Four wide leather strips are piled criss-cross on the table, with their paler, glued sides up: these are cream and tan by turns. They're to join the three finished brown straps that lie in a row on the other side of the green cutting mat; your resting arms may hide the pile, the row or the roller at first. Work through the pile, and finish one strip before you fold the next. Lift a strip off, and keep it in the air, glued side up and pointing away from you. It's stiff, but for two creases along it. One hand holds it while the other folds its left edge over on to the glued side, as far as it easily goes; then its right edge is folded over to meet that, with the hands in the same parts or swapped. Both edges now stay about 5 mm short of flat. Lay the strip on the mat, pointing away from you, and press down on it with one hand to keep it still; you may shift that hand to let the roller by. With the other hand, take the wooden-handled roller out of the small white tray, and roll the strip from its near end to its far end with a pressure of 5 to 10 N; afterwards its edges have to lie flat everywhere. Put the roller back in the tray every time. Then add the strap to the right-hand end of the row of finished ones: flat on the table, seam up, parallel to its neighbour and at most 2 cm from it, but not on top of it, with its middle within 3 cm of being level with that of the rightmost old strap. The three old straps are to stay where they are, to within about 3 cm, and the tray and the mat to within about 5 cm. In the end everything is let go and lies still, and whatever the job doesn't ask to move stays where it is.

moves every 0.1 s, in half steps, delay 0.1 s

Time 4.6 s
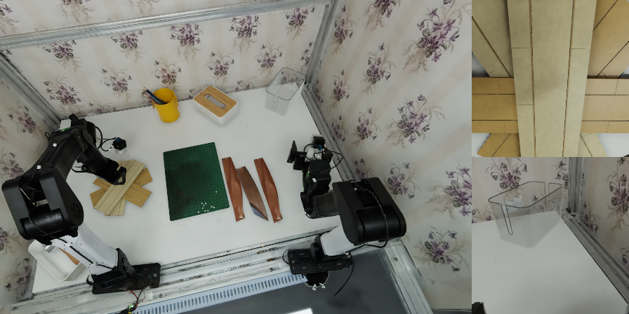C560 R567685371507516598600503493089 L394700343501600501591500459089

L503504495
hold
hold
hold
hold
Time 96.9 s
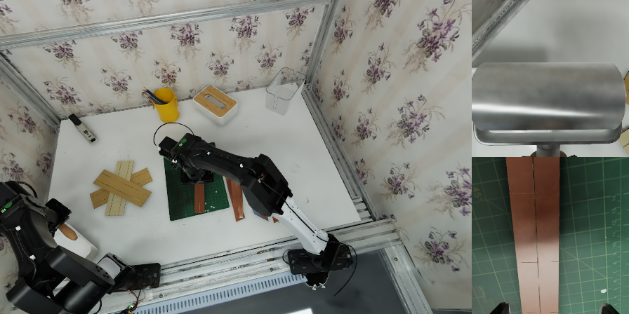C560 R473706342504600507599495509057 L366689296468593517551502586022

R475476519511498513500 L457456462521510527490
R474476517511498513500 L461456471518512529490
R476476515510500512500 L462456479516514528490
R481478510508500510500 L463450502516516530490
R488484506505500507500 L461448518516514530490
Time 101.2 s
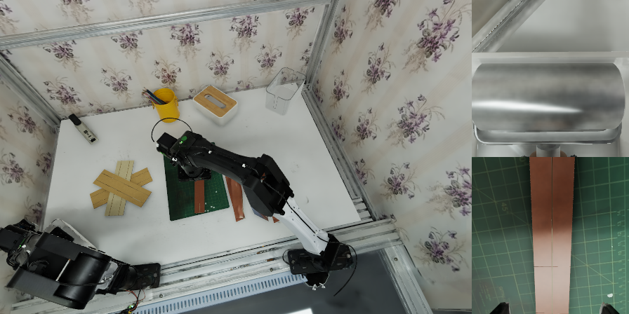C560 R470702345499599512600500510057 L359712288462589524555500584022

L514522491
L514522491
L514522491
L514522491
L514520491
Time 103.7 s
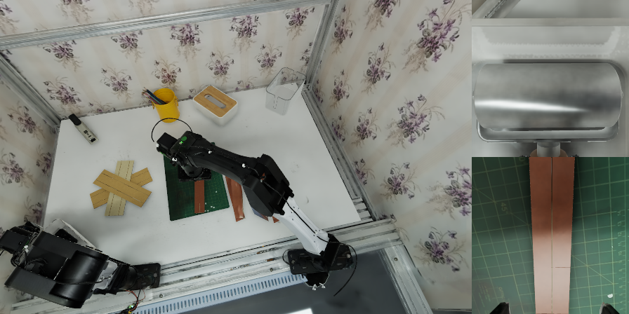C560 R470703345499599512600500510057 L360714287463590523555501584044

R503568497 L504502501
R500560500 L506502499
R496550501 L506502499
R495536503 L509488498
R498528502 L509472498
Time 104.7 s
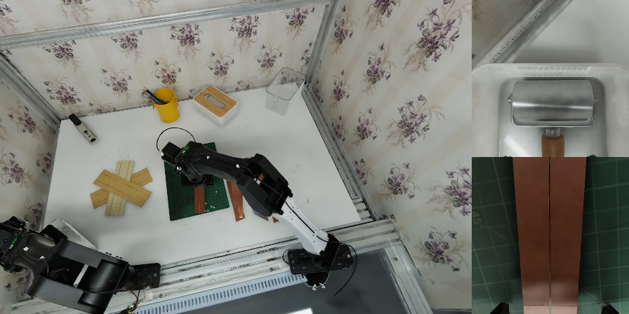C560 R470715345499599512600500510057 L358695287457587525555502584045

R505512497 L576440552488496471500
R507512495 L597482581482490461500
R507510495 L596502583478480460500
R505506497 L585518578475470464505
L575520576474466470505
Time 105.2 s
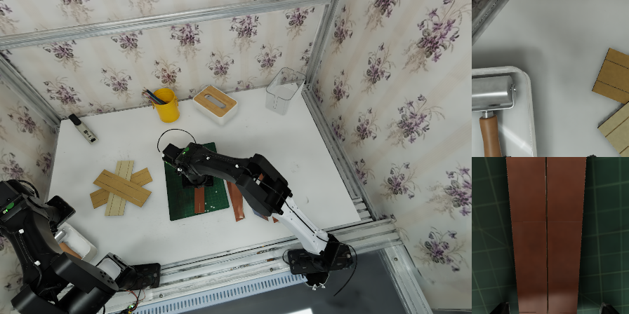C560 R470716345499599512600500510057 L374687308475594523561497579047

L566530578475464474513
L564536582477466476511
L560548579478468479519
L558552579478470479514
L552550571480474481517
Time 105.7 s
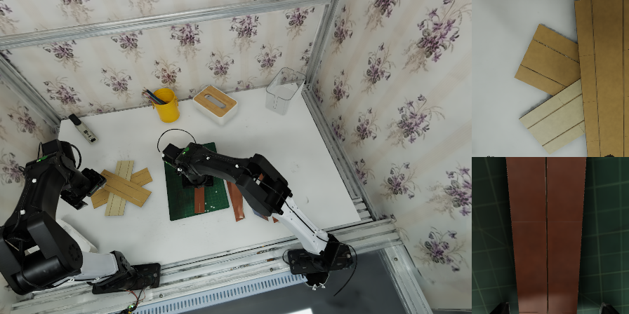C560 R470716345499599512600500510057 L387695328490599509552498586073

L546544568484478482510
L539534548487482485510
L533526534488484489505
L522516513489488493500
L515510499489492495500
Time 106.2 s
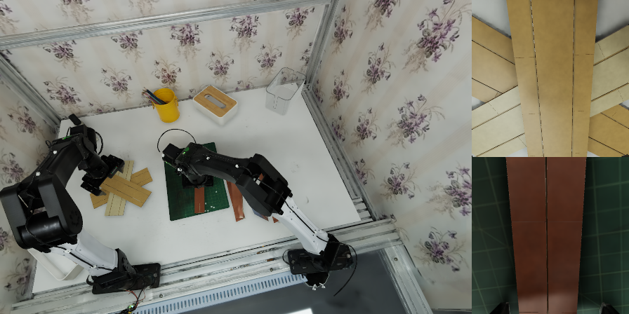C560 R470716345499599512600500510057 L394702341498600504545497589087

L507508489490494498500
L505508487488494497500
L505508487488496499500
L504508484488496499500
L504508484490498500500
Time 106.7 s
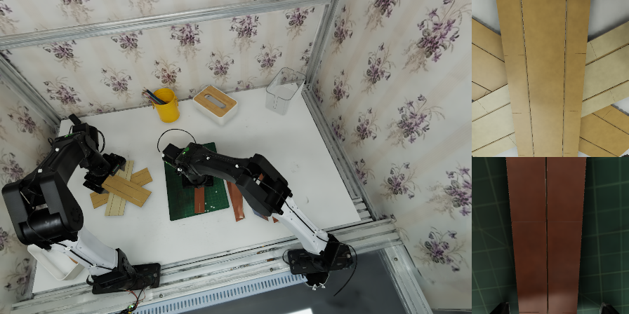C560 R470716345499599512600500510057 L395702341499600503543498590087

L503504488492498500500
L502502492
L499502496
hold
hold
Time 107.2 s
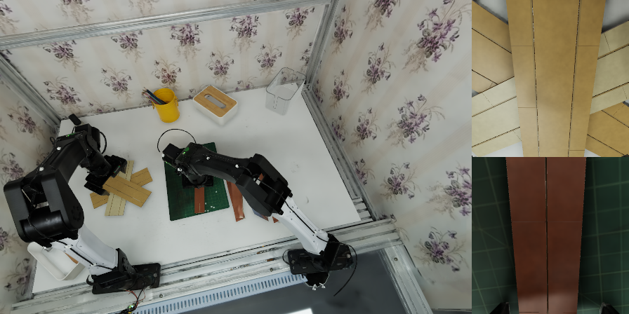C560 R470716345499599512600500510057 L395703339500600499542501591087

hold
R502502498498500498495
R502500498498500498495
R500500500500500498492
R500500500500498498492
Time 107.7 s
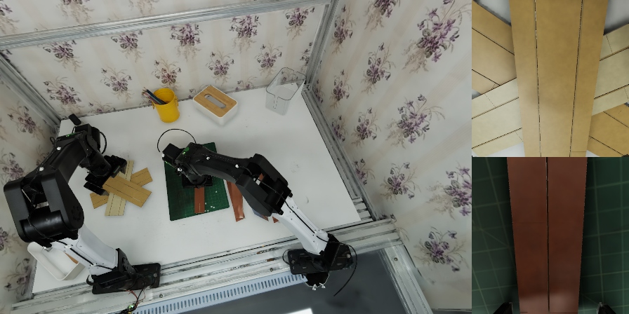C560 R470717345499599512600500509050 L395703339499600499542501591087

R502500500500498498492
R502500500500498498492
R502500500500498498492
R502500500500498498492
R502500500500500498492
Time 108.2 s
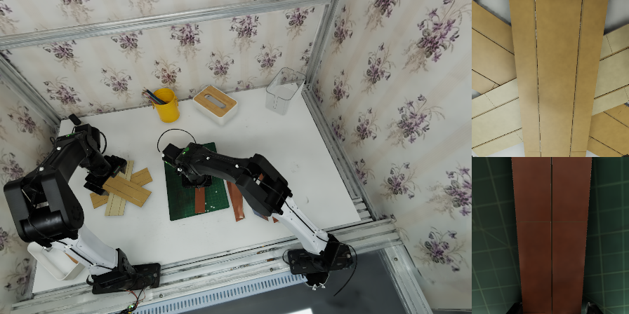C560 R470717345499599512600500509036 L395703339499600499542501591087

R502500500500500498492
R502500500500500498492
R502500500500500498495
R502500500500500498495
R502500500500500498506
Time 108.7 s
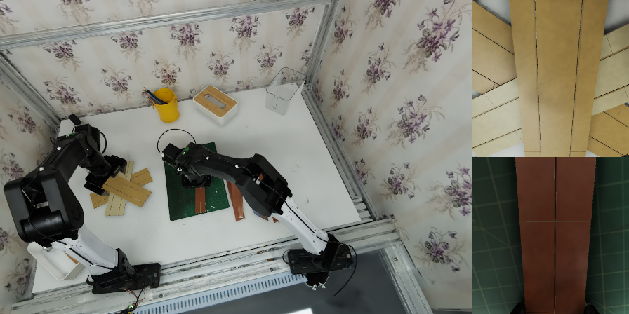C560 R470717345499599512600500509035 L395703339499600499542501591087

hold
hold
hold
R502486500
R502470500
R512448501
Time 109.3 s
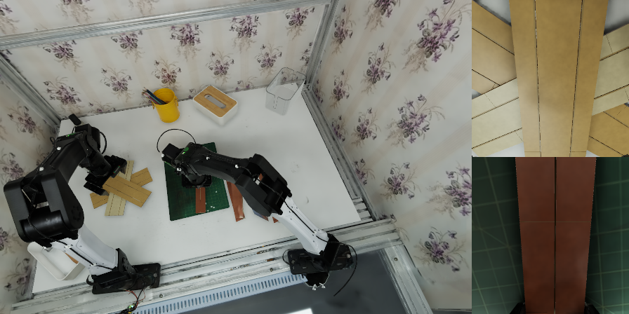C560 R471716344501599511600497509035 L395703339499600499542501591087

R518428504501498504500
R542406505503494507500
R559378509504492509500
R592374512506492512500
R609390516507492514500
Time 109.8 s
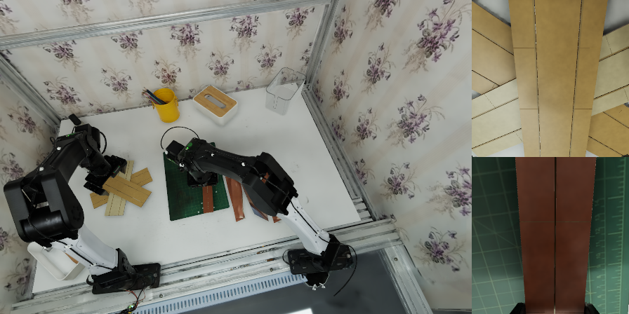C560 R481706344505599510599494512035 L395703339499600499542501591087

R626430512506492512500
R622458513508490512500
R615474516507488514500
R609476518509486516500
R606474522512486519500
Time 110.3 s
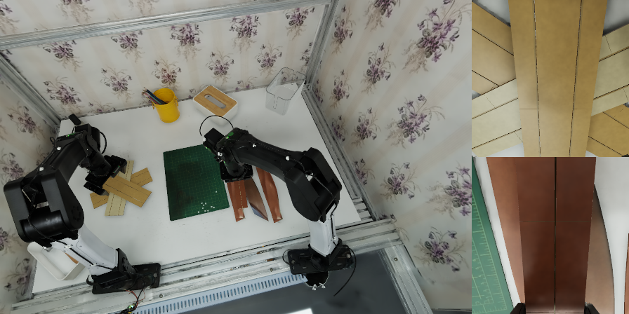C560 R512700343508599507599491514035 L395703339499600499542501591087

R606472520512484519500
R605478517513484517500
R602482519513482517500
R587502515511482515500
R572516516511482515500
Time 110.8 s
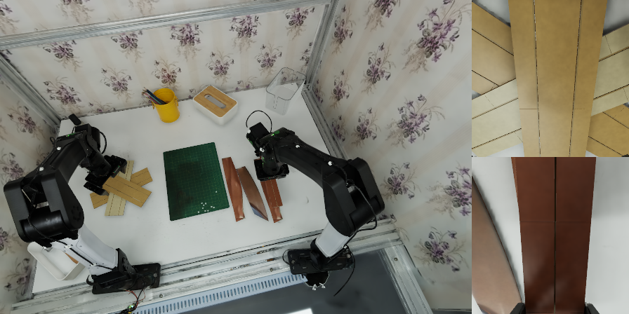C560 R539700344506600507598492517035 L395703339499600499542501591087

R552530516511482515500
R541536519513484515500
R525528524517486516500
R514520528519488517500
R498502528519490515500
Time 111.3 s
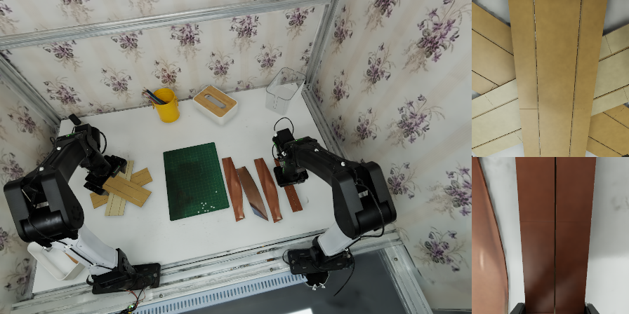C560 R552710343506600504597493523035 L395703339499600499542501591087

R490492528517494514500
R484484525517496514500
R485484521515498514500
R486486517513498513500
R486486515511500513500
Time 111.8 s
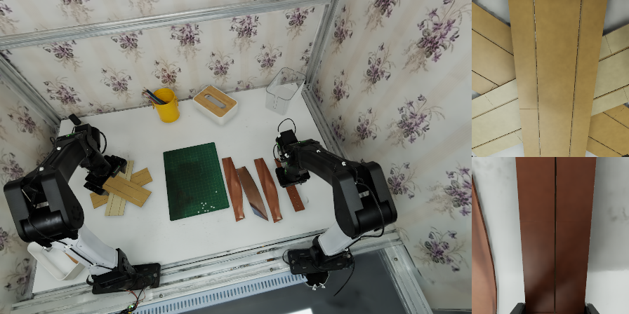C560 R552711344504600507596494526035 L395703339499600499542501591087

R489486514510500510500
R492490510508500508500
R495496505
hold
hold
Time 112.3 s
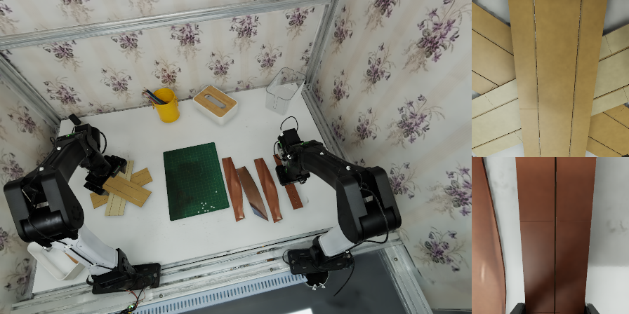C560 R551709346499599512597497526035 L395703339499600499542501591087

hold
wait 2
R497512497
R491526496
R487534495
R484540496
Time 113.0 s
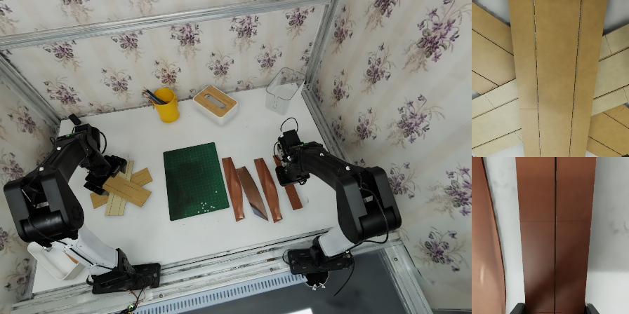C560 R551711345499599513597497526035 L395703339499600499542501591087

R484536498
R488530499
R491524502
R493522503
R494518501
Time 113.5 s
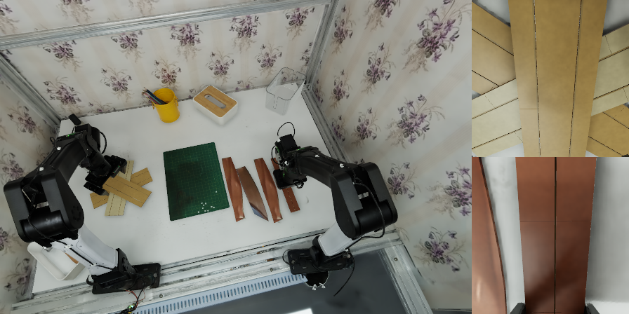C560 R550716345499599513597498526035 L395703339499600499542501591087

R494514499
R495510497
R495510495
R495510495
R497510495
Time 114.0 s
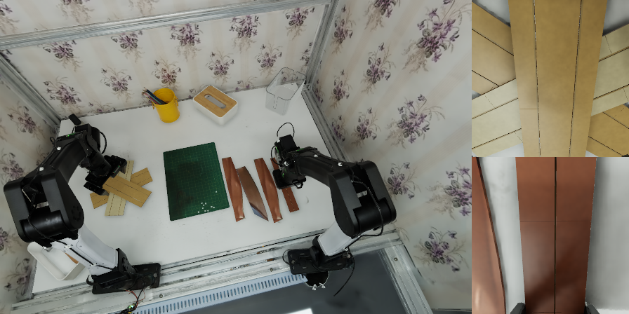C560 R549717346499599513597498526035 L395703339499600499542501591087

R499506496
hold
hold
hold
R502500500498500500514
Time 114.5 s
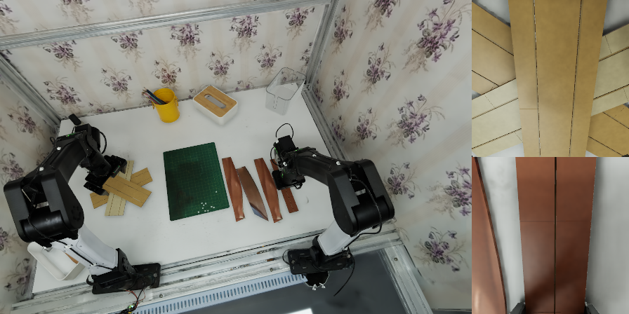C560 R549717345499599512597498525035 L395703339499600499542501591087

R504500501498500500506
hold
R504502499
R504500499
R504500499
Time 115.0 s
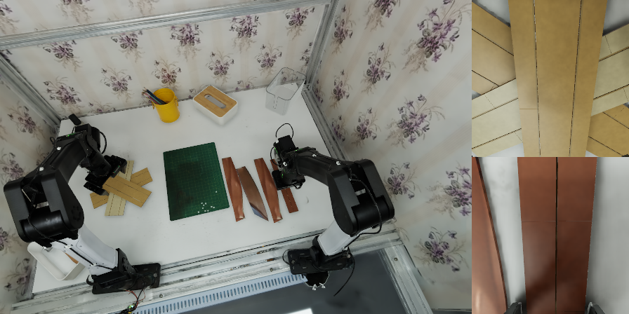C560 R549717345499599512597498525041 L395703339499600499542501591087

R504500499
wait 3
R502484502 L502514502
R502468502 L503528505
R501434504 L503550507
R498406508 L505566505
R486390509506500512500 L508564500
R475392503503502521500 L506552499
